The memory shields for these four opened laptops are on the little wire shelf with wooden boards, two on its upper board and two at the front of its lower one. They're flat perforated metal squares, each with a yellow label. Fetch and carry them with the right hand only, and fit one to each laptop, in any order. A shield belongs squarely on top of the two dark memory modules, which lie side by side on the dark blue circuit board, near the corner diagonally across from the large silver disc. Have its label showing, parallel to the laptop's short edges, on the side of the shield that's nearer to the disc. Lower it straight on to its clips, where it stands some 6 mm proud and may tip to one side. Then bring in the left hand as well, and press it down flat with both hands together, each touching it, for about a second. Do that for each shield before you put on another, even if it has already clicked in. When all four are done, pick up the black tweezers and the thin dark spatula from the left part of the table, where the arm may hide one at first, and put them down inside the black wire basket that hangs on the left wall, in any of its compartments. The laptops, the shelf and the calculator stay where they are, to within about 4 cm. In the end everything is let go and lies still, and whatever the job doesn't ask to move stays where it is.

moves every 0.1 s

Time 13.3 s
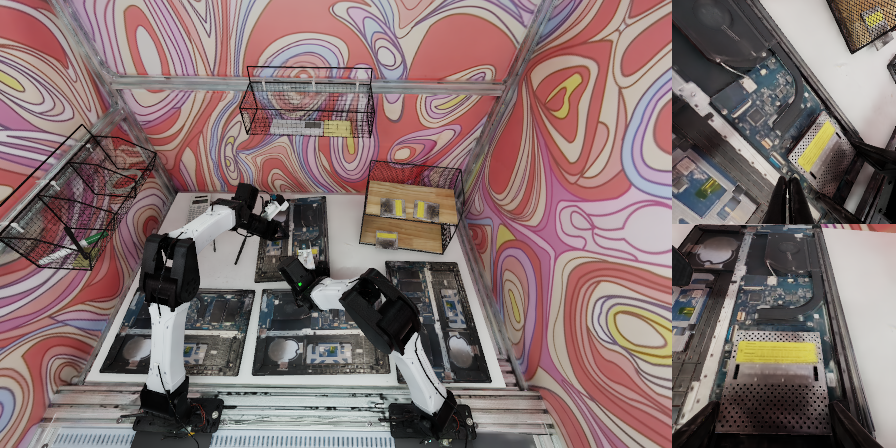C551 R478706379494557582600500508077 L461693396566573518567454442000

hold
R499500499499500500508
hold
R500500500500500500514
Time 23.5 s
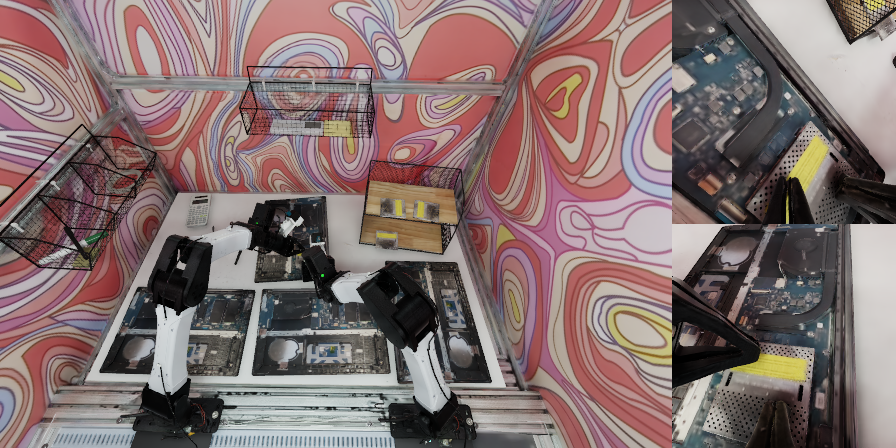C551 R481705381471560575596515525000 L474706391569569520564453440000

R503468497495501496500 L498464498497499504500
R503456497495501496500 L498454498498499504500
R502458498 L500455501
R498457502 L504456506505501499500
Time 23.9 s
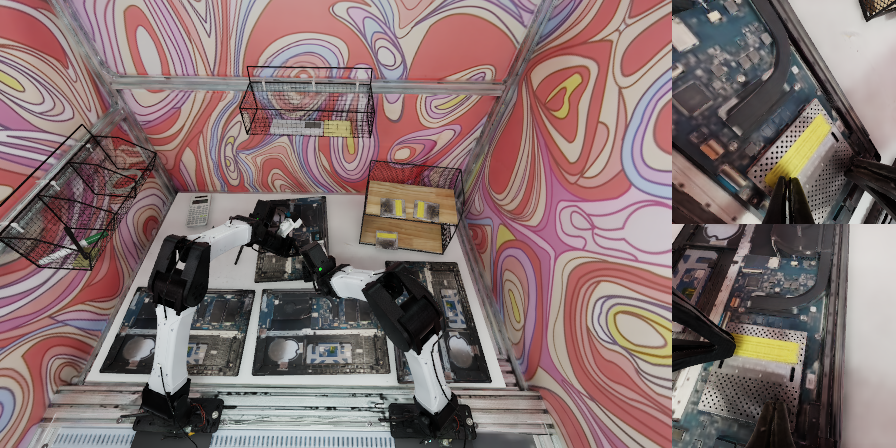C551 R484705378477570567597509524000 L471706387563577512570452447000

R495458507505501505500 L507455510509501496500
R492456510507500507500 L508455512510502495500
R491456511508500508500 L509455514512502495500
R490456511508501508500 L509455514512502495500
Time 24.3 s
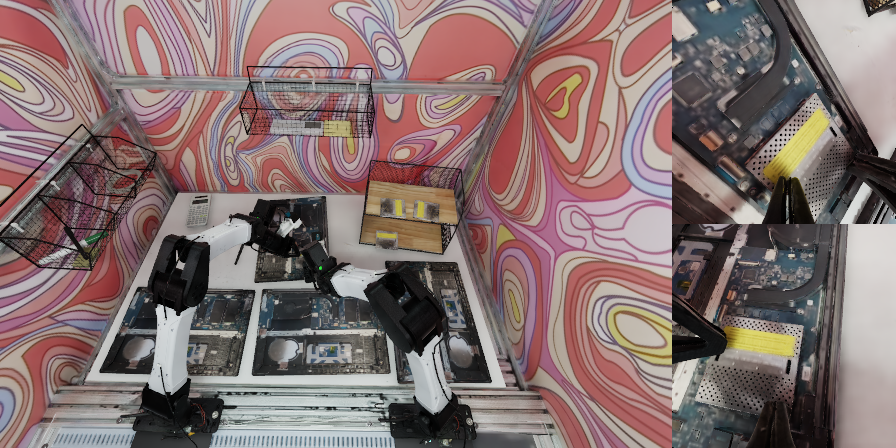C551 R484704377477572566597509524000 L471704387562578511570452448000

R490458511509501507500 L509457514512502495500
R491466510508501506500 L508464512510502495500
R499476505505501504500 L507476511509504497500
R506485501502502501500 L507491509507506499500
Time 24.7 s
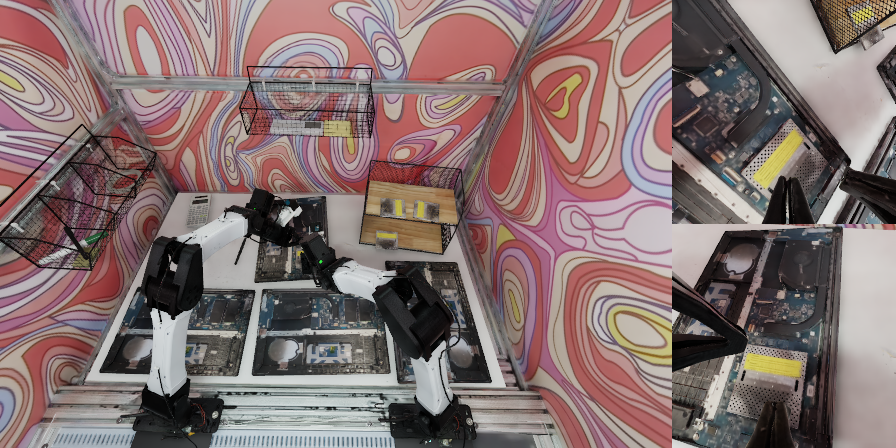C551 R482694380474566570596512525000 L472693390565574518568455443000

R515484499500503499500 L509502509507509501500
R524482497498504498500 L512507510508511502500
R532481497497505497500 L518514512508513503500
R535484495496505496500 L522525512506514504500
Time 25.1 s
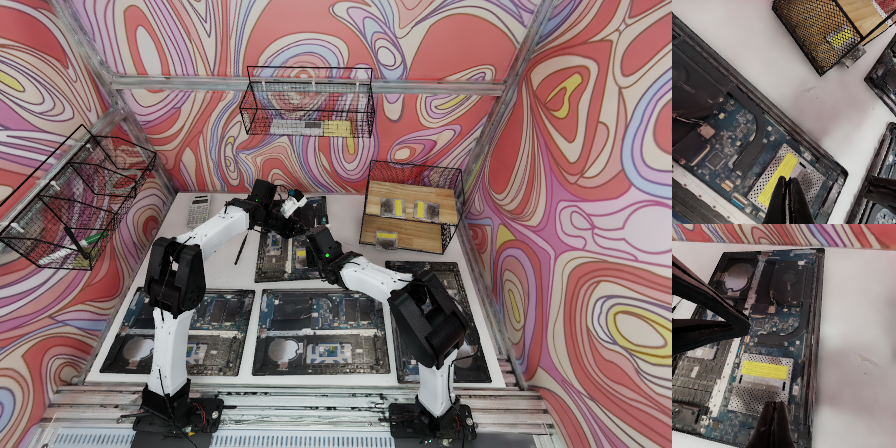C551 R488684381475564572597513521000 L477685396567570523562464430000

R537489494494505494500 L526533510505514505500
R539493492493504493500 L528535507504514505500
R539495492492504493500 L529531501505514505500
R538493493493504493500 L530526498507514506500
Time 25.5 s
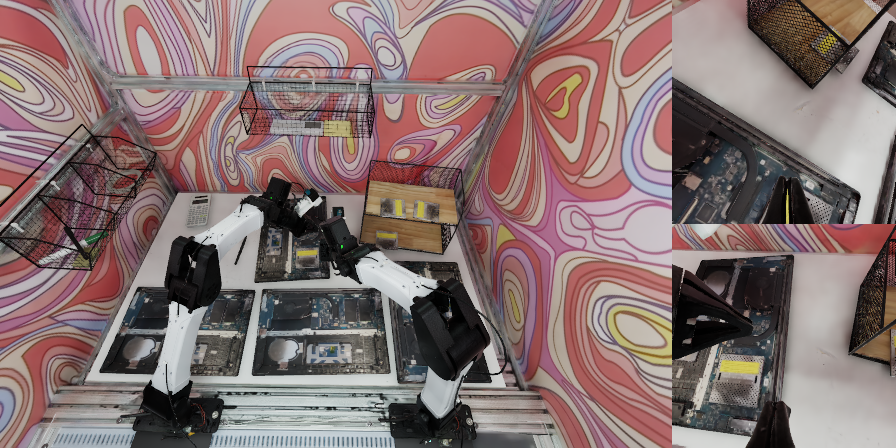C551 R500677380482568572598511514000 L487687399569569521551473419000

R537492494493503494500 L526523493507513506500
R536490496493503494500 L524522492507511506500
R536489497493503495500 L517523492505509506500
R534489498493503495500 L512521493505507506500
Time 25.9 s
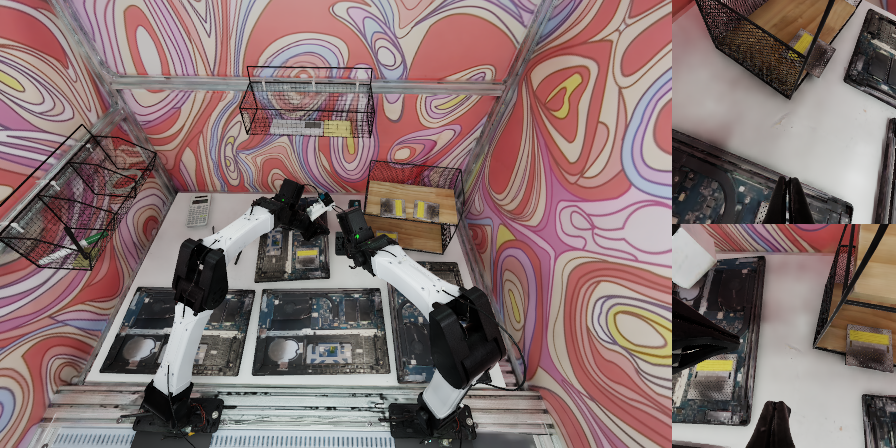C551 R512671380489571570599508508000 L496685395570569518541482411000

R535490498492503495540 L505521498503505505500
R536491498492503495540 L500521501501502504500
R536492499492503495540 L497521503500501503500
R535492499492502496540 L497521503
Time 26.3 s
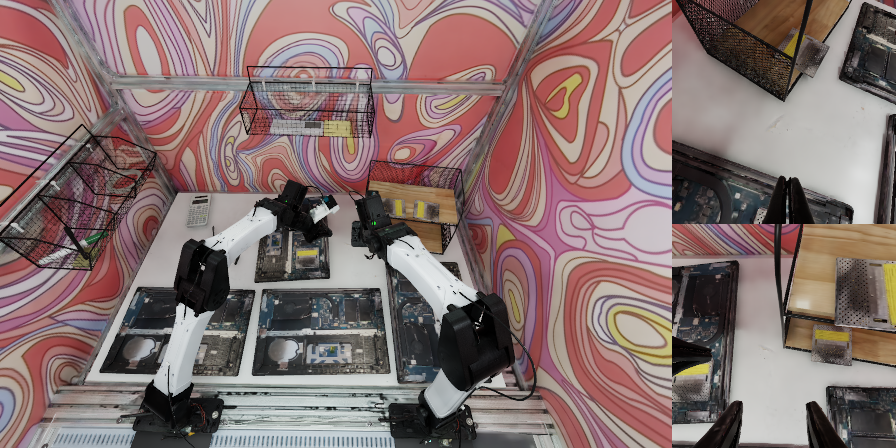C551 R523666381494574567600506502046 L498685394570570518538485409000

R532493502492502496540 L497520503
R531493503491502496528 L497520503
R531494507491502496512 L497520502
R531499511490502496505 L498519502
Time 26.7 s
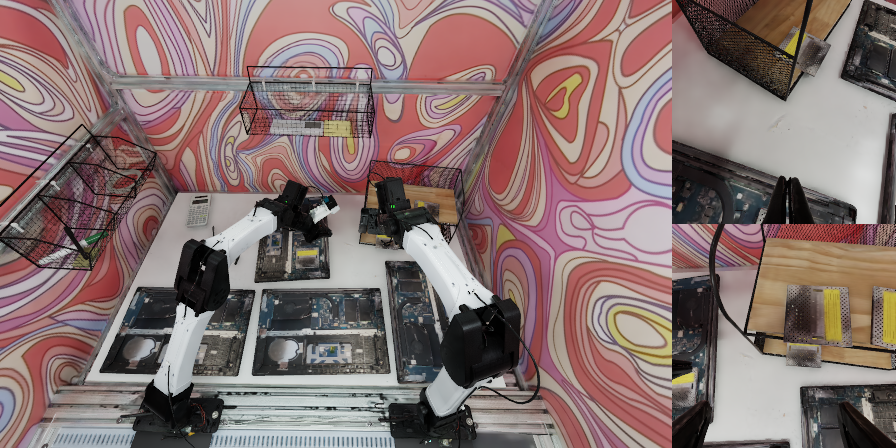C551 R536656384500575566600504495092 L498686394569570518538486409000

R528509515488502496500 L499518500
R524515517487501496500 L499513499
R517517522487501497500 L499506499
R512517525489500497500
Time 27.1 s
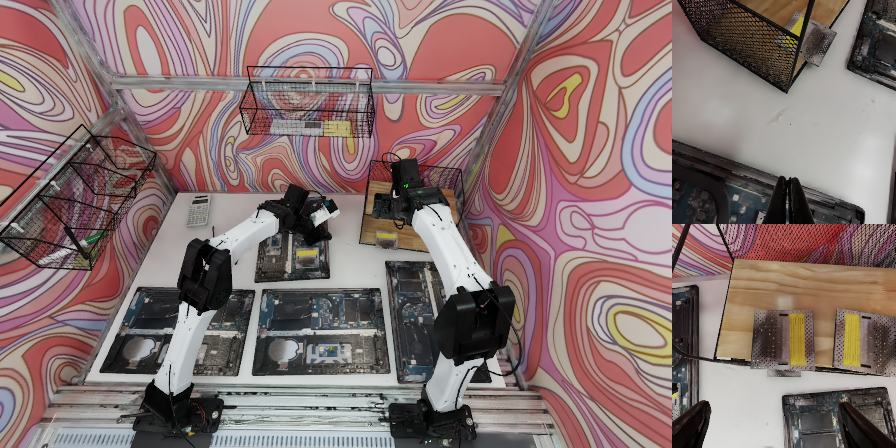C551 R544653391504578563600502491093 L497691394568571517538485409000

R506519518490499498500
R502524515490499498500
R500526514491499498500
R499524515492499499500
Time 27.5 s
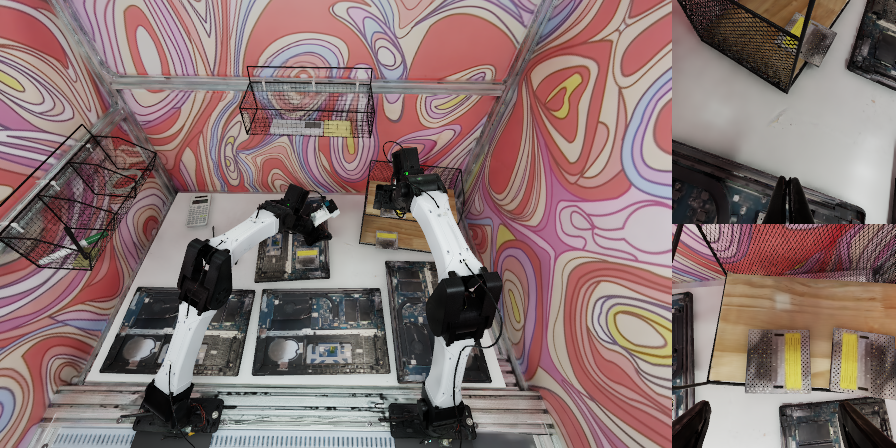C551 R546653398505579561599501490093 L497691394568571517538485409000

R499527513493499499500
R499528510493499499500
R499528509494499499500
R499527509494499499500
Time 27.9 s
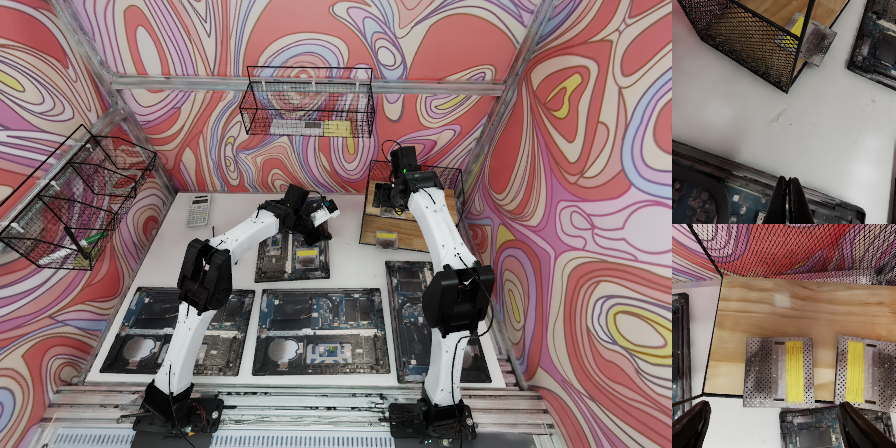C551 R546655401505581559599501490093 L497691394568571517538485409000

R499524507495499499500
R499524507495498499500
R499525507495498499500
R499527508495499499500
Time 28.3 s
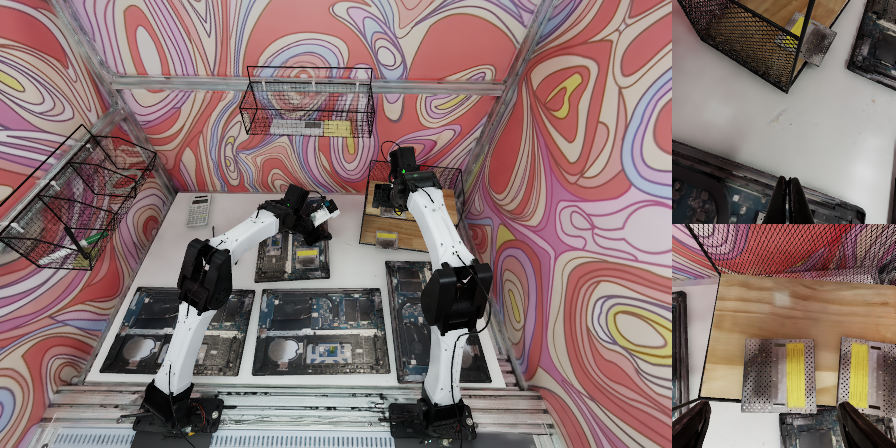C551 R546657402505581558599501490093 L497691394568571517538485409000

R499526507496499499500
R499523506496499499500
R499520506497499500500
R499521505497499499500
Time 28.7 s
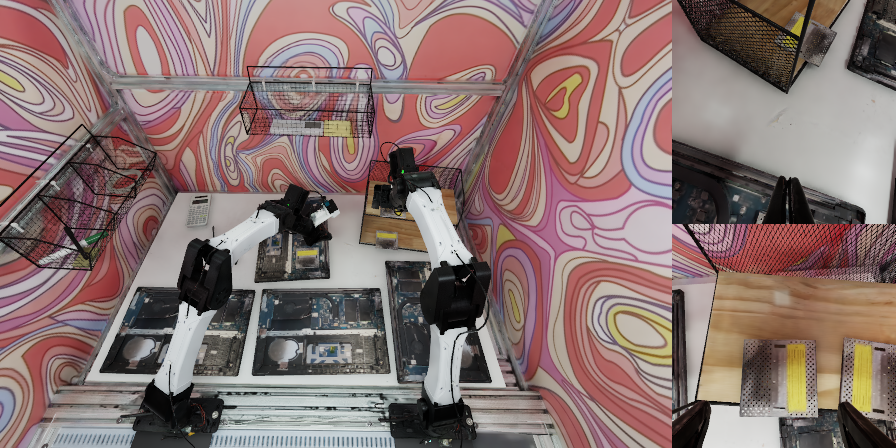C551 R546658403505581558599501490093 L497691394568571517538485409000

R500521505496499499500
R500521505496499499500
R500521503496499499500
R500515502497499500500
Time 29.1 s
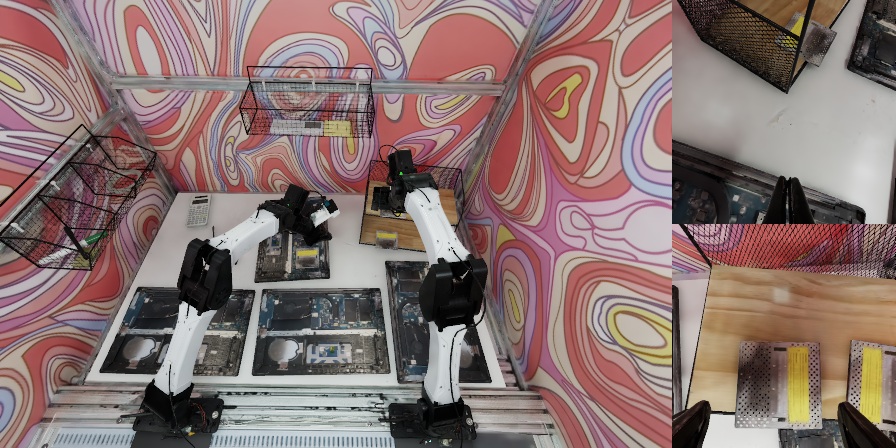C551 R546662404506583556600500491093 L497691394568571517538485409000

R500507500
hold
hold
hold
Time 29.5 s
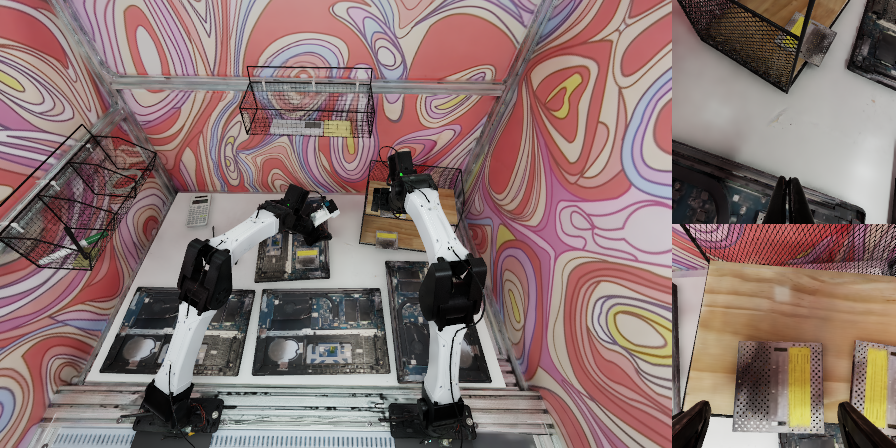C551 R546663404505583556600500491093 L497691394568571517538485409000

hold
R500503500
R501505501
R501508502500501500500
R502509503
R502507503
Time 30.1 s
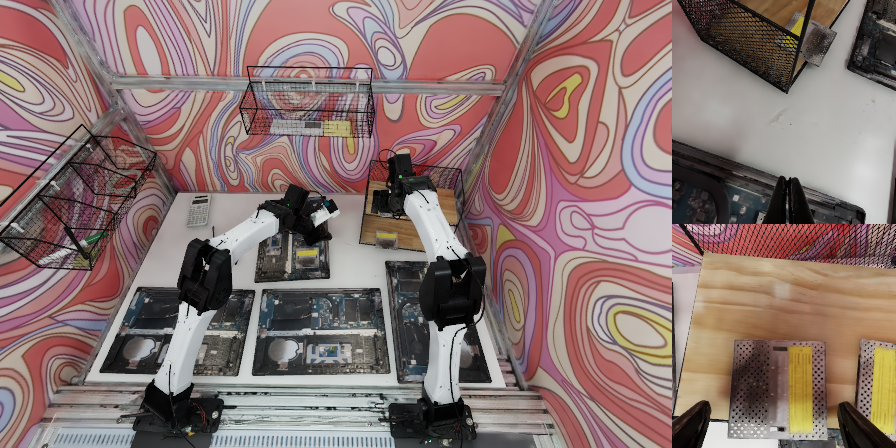C551 R546665404505583555600500491093 L497691394568571517538485409000

R502505504
R501506505
R501507504
R500508504
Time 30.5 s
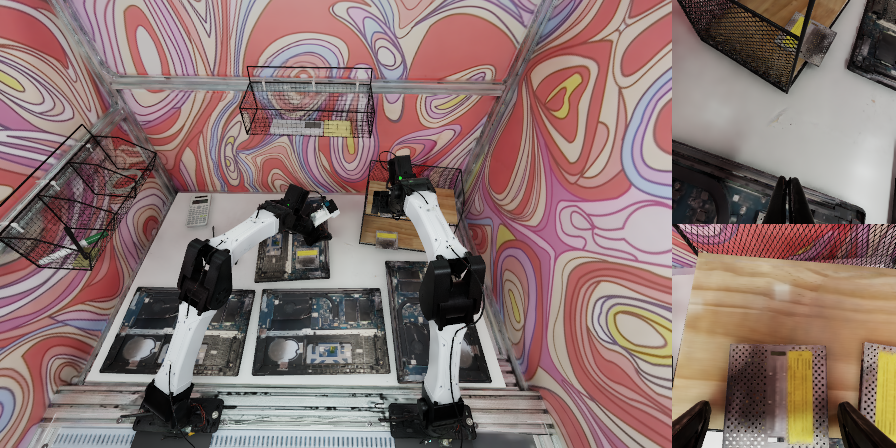C551 R546667405505583555600500491093 L497691394568571517538485409000

R501508504
R501505503
R500503502
R501503501
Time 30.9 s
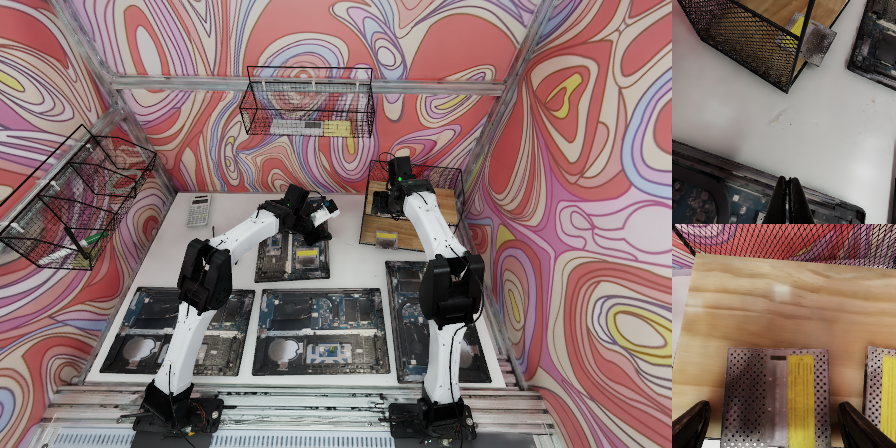C551 R546668406505583556600500491093 L497691394568571517538485409000

R501503500
R501503500
R501503500
R500503500
R500503500
R500503500
R500503500
R500503500
R500503499
R500503499
R500503499499501500475
R500503499499501500475
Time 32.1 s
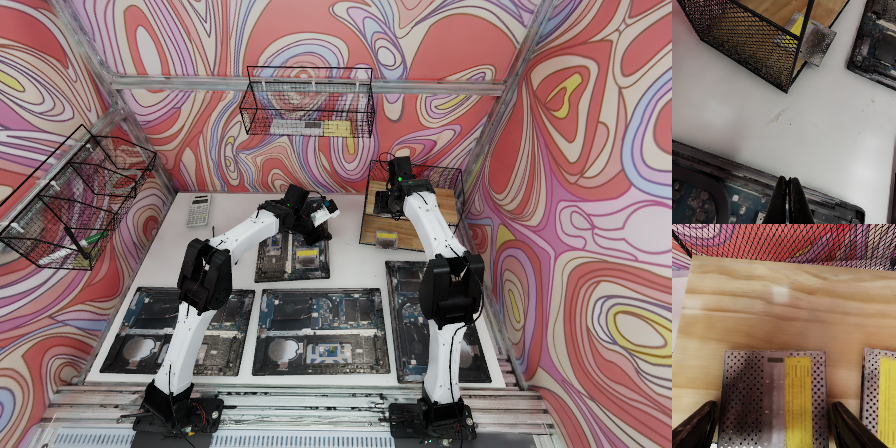C551 R547668406506582556600499490080 L497691394568571517538485409000

R500503499499500500486
R499503498499500500490
R499503498499500500490
R499502498499500500490
R499496497
R499490496
R499481493
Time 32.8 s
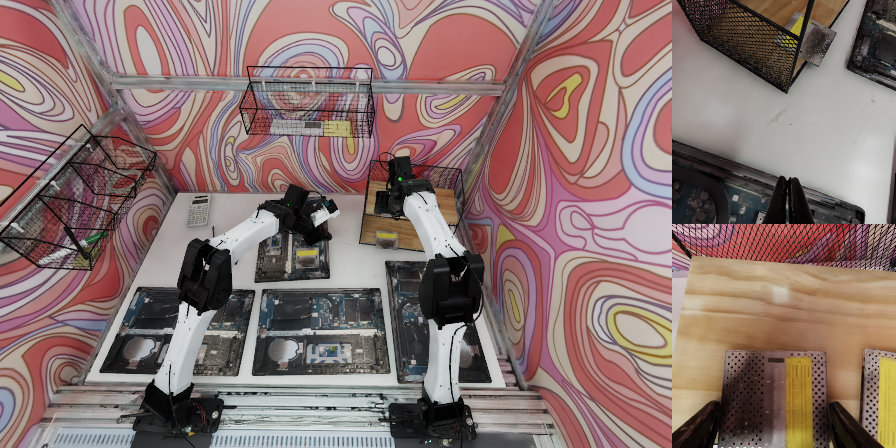C551 R547668406506582556600499490078 L497691394568571517538485409000

R498472490
R499465484500504501490
R499458481502507501490
R501459474503513501490
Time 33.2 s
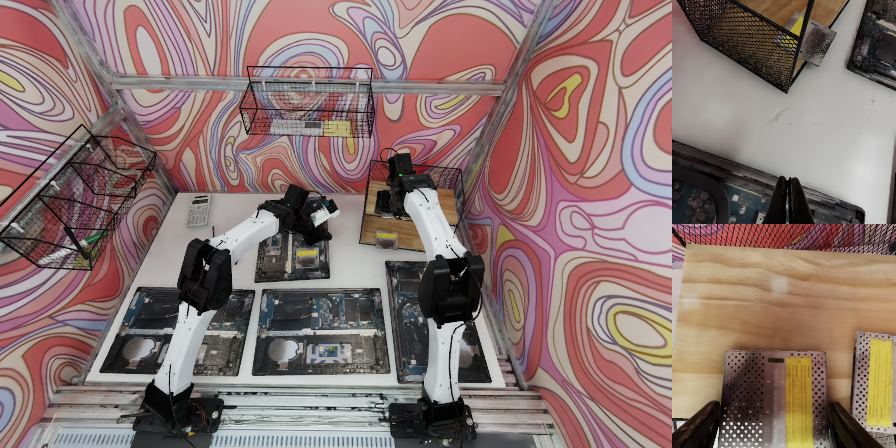C551 R547666402507586550599500486078 L497691394568571517538485409000

R502457468505517500490
R505457462507522499490
R509459457508525499490
R513466458508528499490
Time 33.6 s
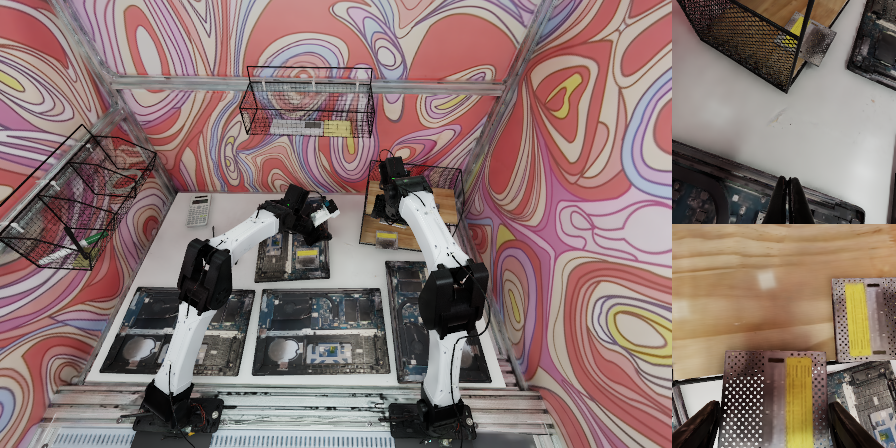C551 R546663392517587547595499468078 L497691394568571517538485409000

R515474461508529499490
R516481464508529499490 L503500494498497499500
R517485465508529498490 L506500487496494498500
R518488467508530498490 L510497480494490496500
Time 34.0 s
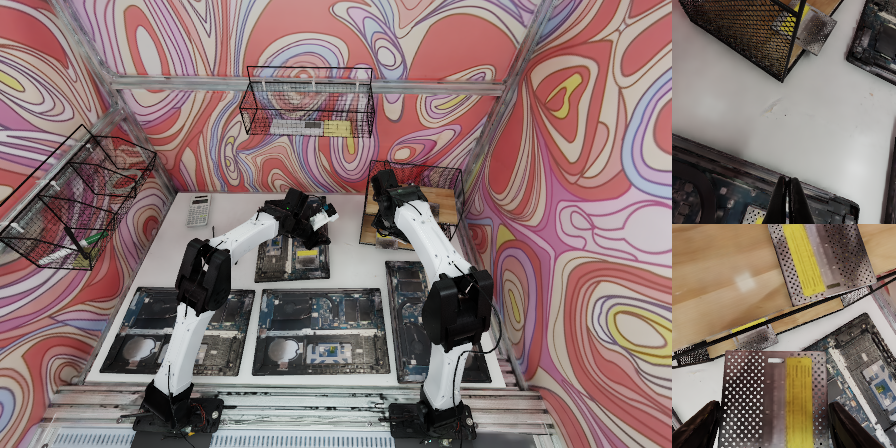C551 R548666381529587539583497445078 L496694390567573514541480411000

R518490468509530498490 L516489478495487495500
R518493471509530498490 L521483478496485493500
R518495473509529498490 L521482480496482493500
R518498477509529498490 L519485482495480493500
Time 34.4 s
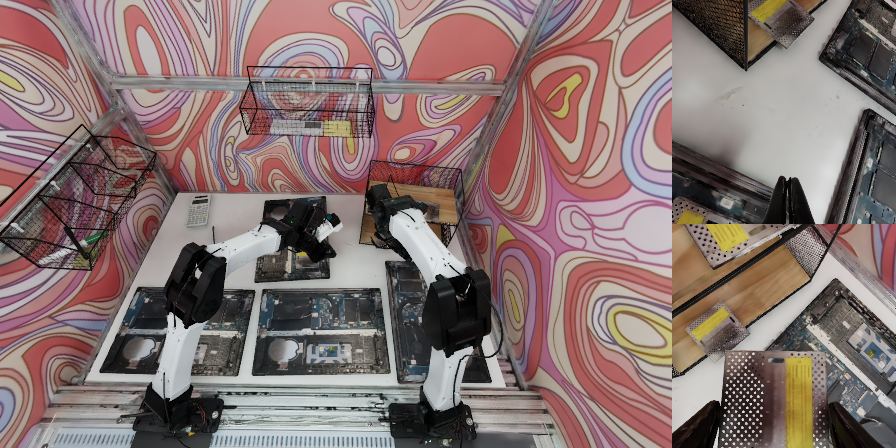C551 R551672373539587530568495427078 L501694379568572514548471417000

R519501478509529497490 L518488483494479493500
R518505480508529497490 L518490483494479492500
R517509483507528497490 L518490483493479492500
R516514486506528496490 L519489483493479492500
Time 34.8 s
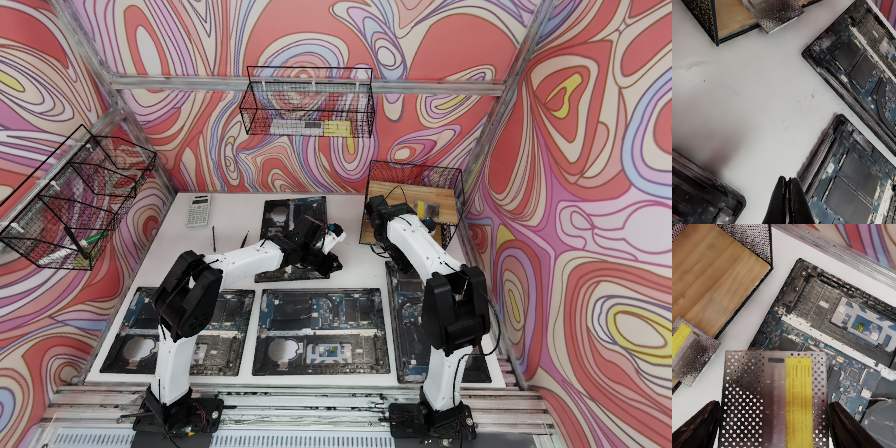C551 R555680367547586520542498409078 L506694366568572516560459432000

R516519487504527496490 L519488484494479492500
R516521489504527496490 L520489484494478491500
R516520490504527496490 L520491484493478491500
R516518493504524496490 L519492487494479491500
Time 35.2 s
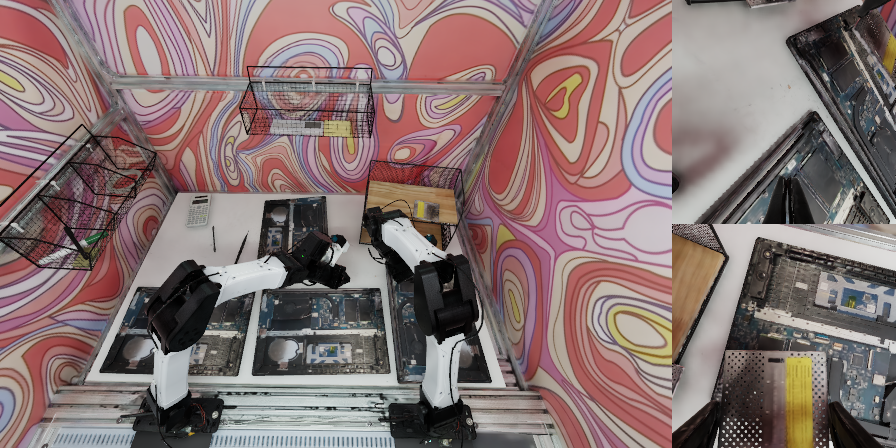C551 R557691364551586507517498402078 L512694355568571519568449447000

R514515494503520496490 L517492491495480492500
R511508495503514496490 L513491496497483493500
R508504497503510497490 L511490501498485493500
R506502498503506497490 L508490503500487494500
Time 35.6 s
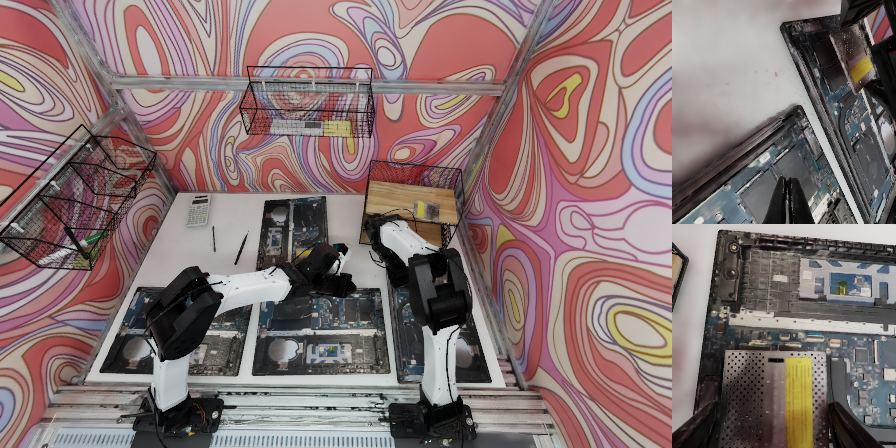C551 R559698363553585500503498400078 L516695349568570522571443460000

R506501500503504497490 L507490504500489495500
R506501500502503497490 L507491503501491496500
R505497501502502498490 L506490505502492496500
R505496501502502498490 L504491507503494497500
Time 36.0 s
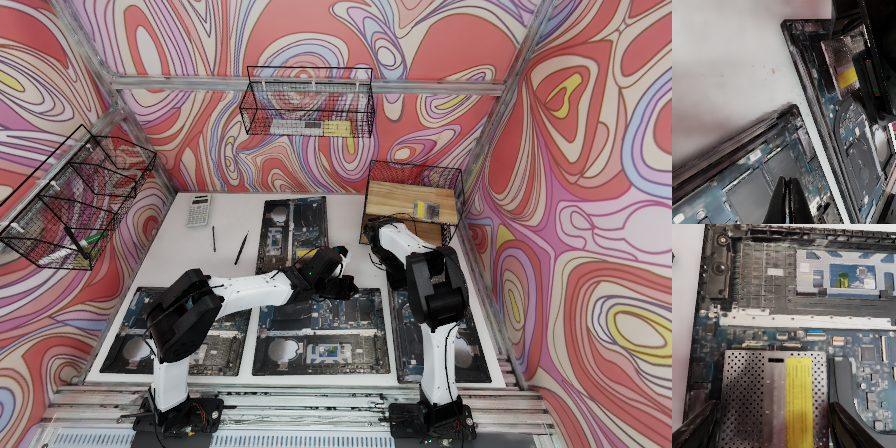C551 R559702362553585499500498400078 L517695348568569523572440465000

R505496501502501498490 L502491508504495497500
R505498500 L502491509504496498500
R505498500 L501491509504496498500
R504495501 L502491509504496498500
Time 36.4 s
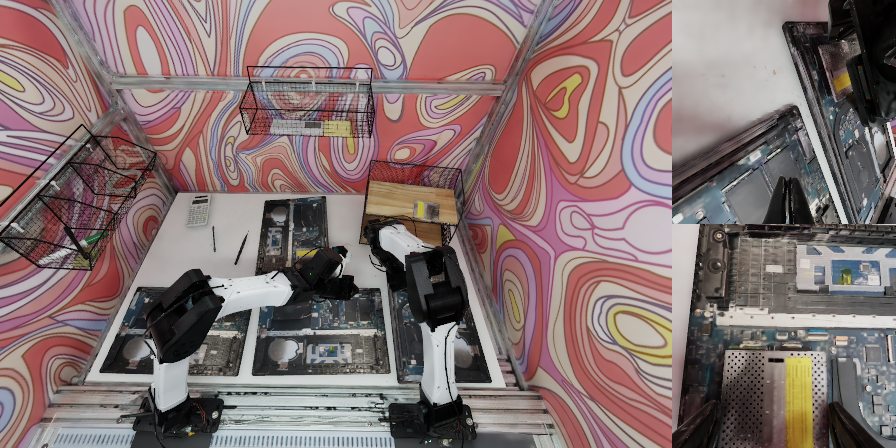C551 R559703363553585499499499400078 L517695348568569525573440467000

R504493501 L502491508504497498500
R505493499 L502493505503498499500
R504493499 L501495503
R504493499 L501498501
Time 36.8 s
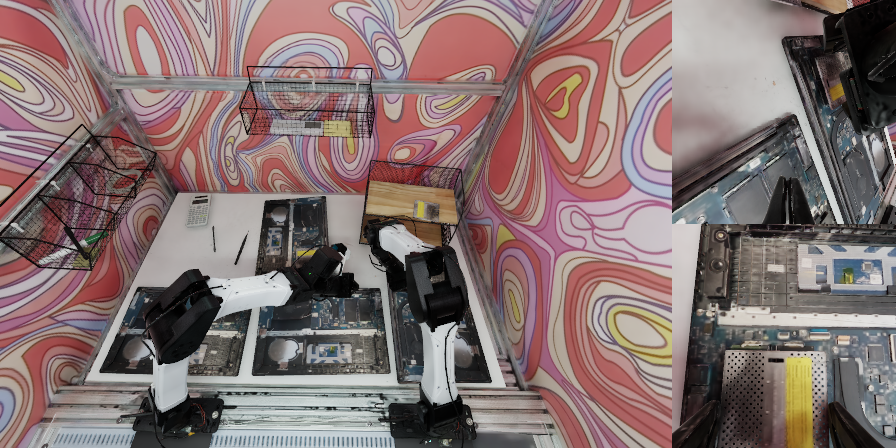C551 R559703363553585499499500400078 L517693350568567528573440467000

R505493499
R504493499
R504493499
R504494499
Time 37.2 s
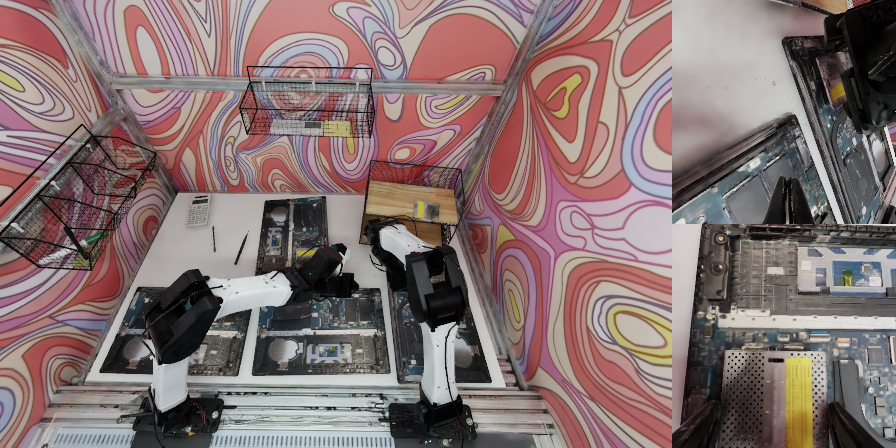C551 R560703363554584499499500400078 L517693350568567529573440467000

R502494499
R501495499
R500495500
R499496501
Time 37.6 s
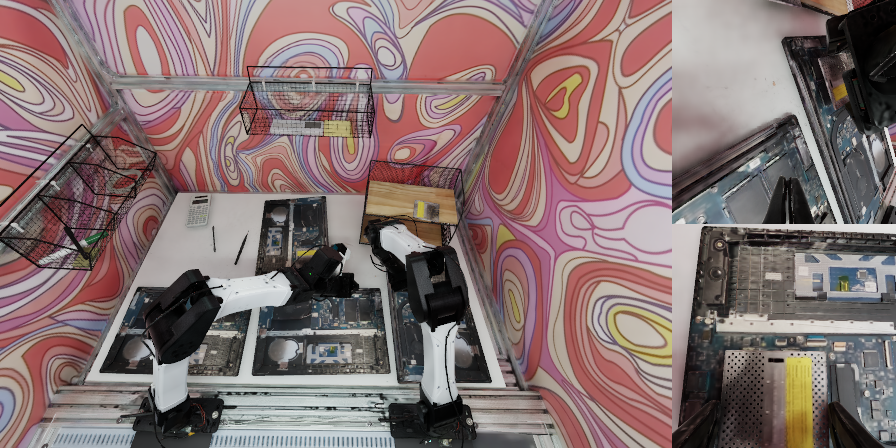C551 R561703362555584498499499400078 L517693350568567529573440467000

R499496501
R499496501
R499497502
R499497502
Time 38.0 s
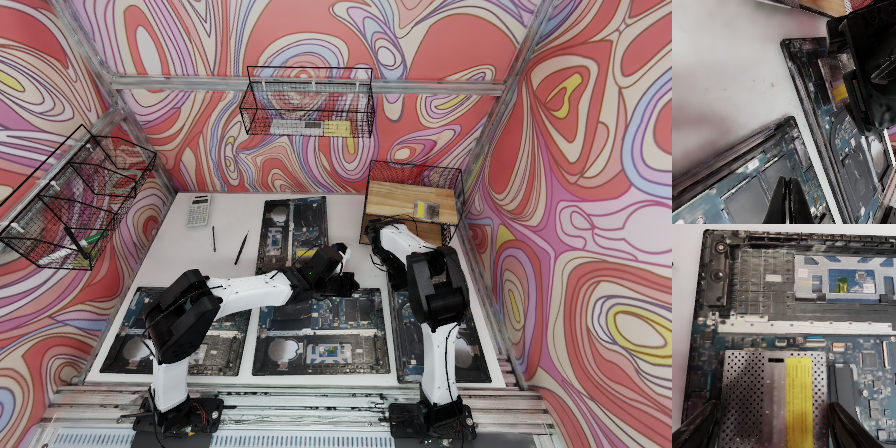C551 R561702362555584499499499400078 L518693350568567529573440467000

R499499501
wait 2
R500502502
R500504503501499499490
R500506503
R501509504
R501511504
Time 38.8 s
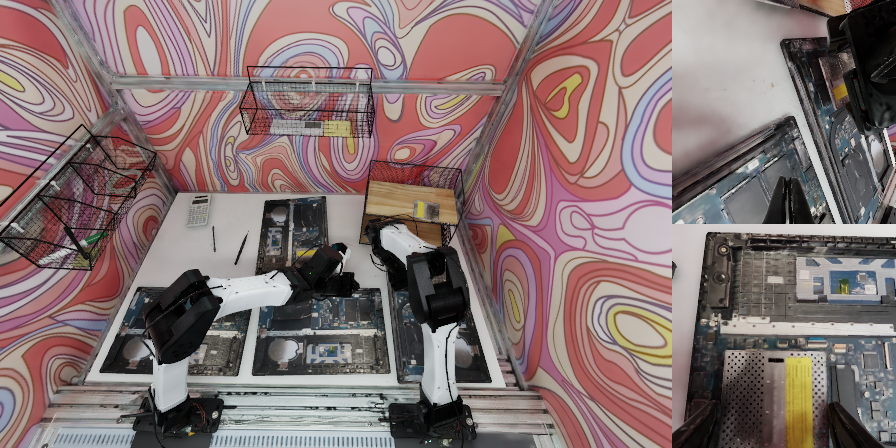C551 R561702363555583500499500400078 L518693350568567529573440467000

R500512503
R500512503
R500513502
R500513501
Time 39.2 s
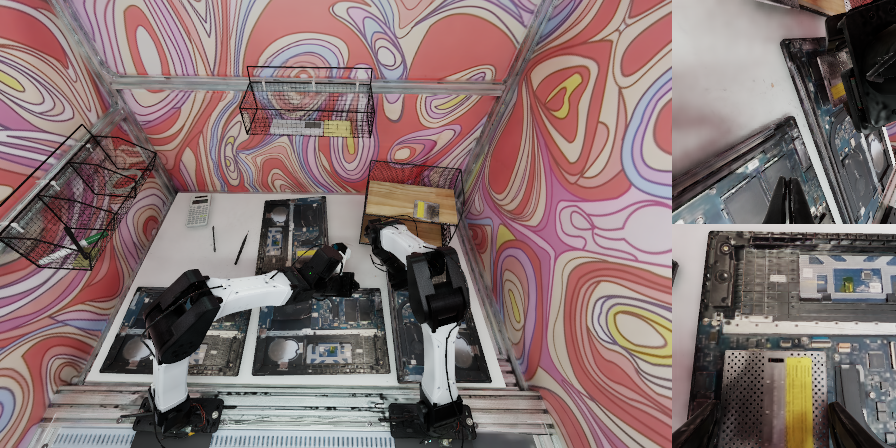C551 R561702363555583501499502400078 L518693350568567529573440467000

R500512501
R500512501
R500511501
R500511501
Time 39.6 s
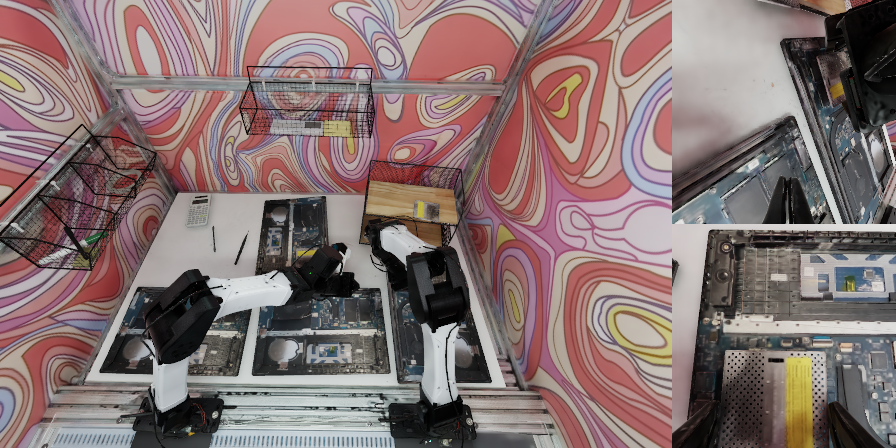C551 R561703363555583501499502400078 L518693350568567529573440467000

R500510500
R500509499
R500506499
R500503500
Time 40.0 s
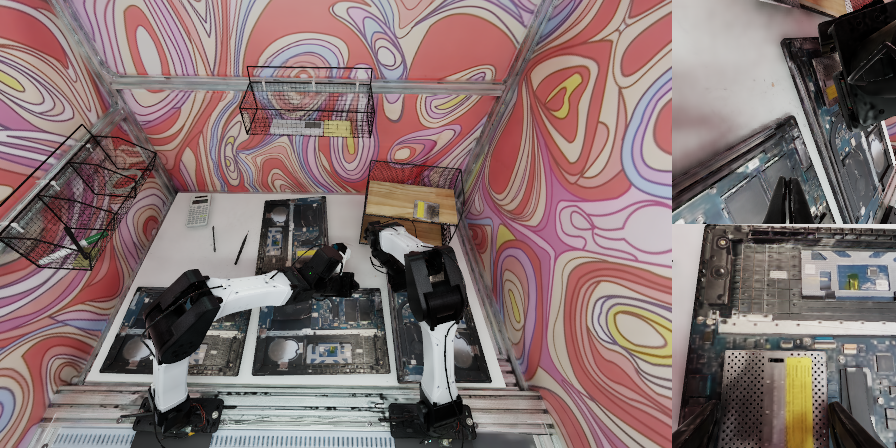C551 R561705363556583501499501400078 L518693350568567529573440467000

hold
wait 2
R499500500500500500508
hold
R499500500500500500514
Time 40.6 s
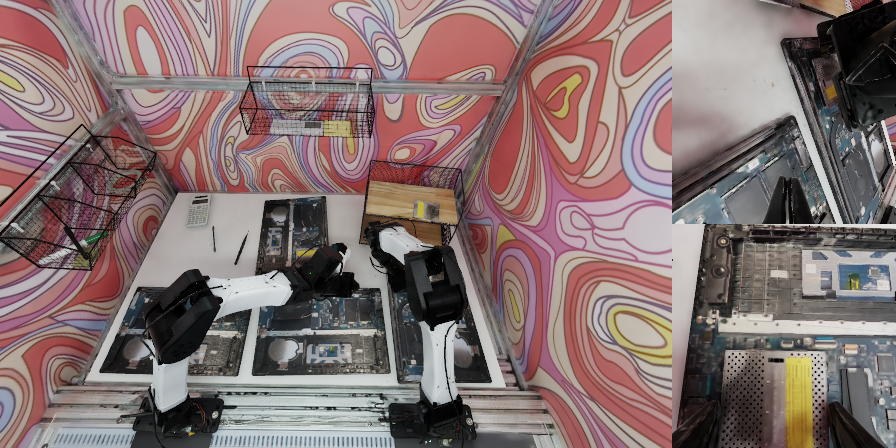C551 R561705363556583501500501400078 L518693350568567529573440467000

hold
R500500500500500500496
R500499500500500500491
R500499500500500500507
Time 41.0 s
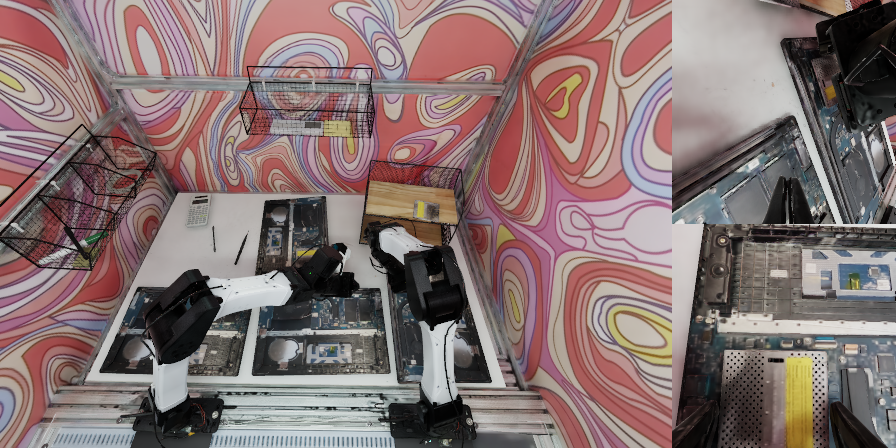C551 R561705363556583500500501400081 L518693350568567529573440467000

R500500500500500500512
R499492502503500501507
R499484503505500501500
R499474505508500503500
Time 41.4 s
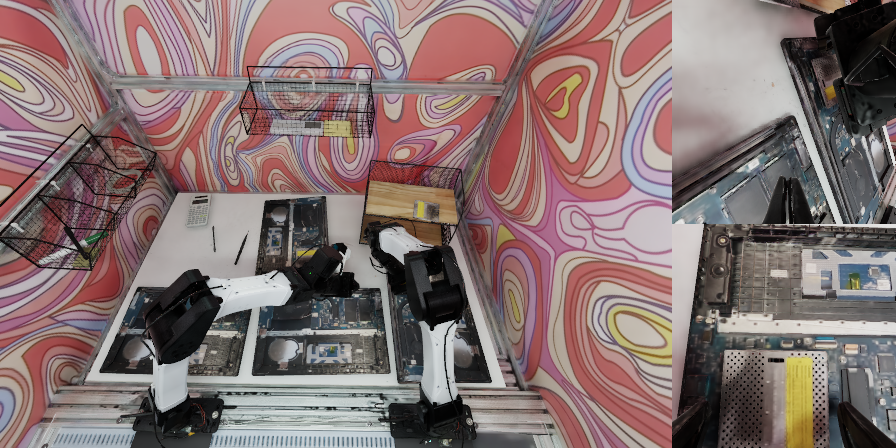C551 R561705363556583500500501400093 L518693350568567529573440467000

R499464507512500504500
R500461508513499508500 L502500501
R502465507511498511500 L504500501
R505479505507497515500 L511501503
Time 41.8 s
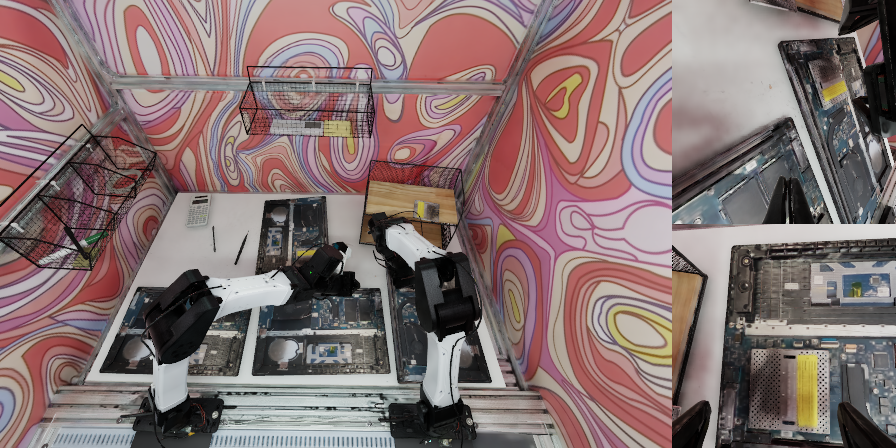C551 R561696366551586510500512401093 L519691350569566529572440466000

R507490504503496517500 L516504504
R506497504501494519460 L526509507
R504498506501492521460 L532517509498499502500
R503498507502491522460 L536521510497498503500
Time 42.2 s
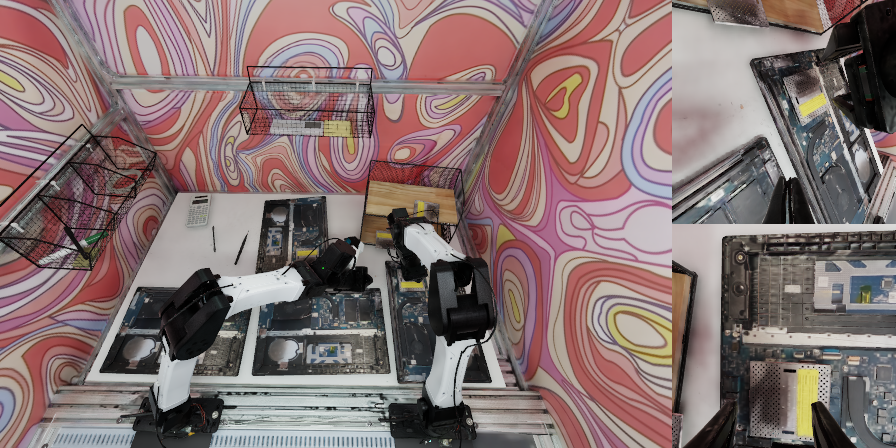C551 R566697366536593510501510401049 L529688353571564529570439463000

R502496507503490523460 L536522510496498503500
R500495507504490522460 L534520511496497503500
R499494507504491521475 L532520511496497504500
R497493507504492519492 L532522511496497504500
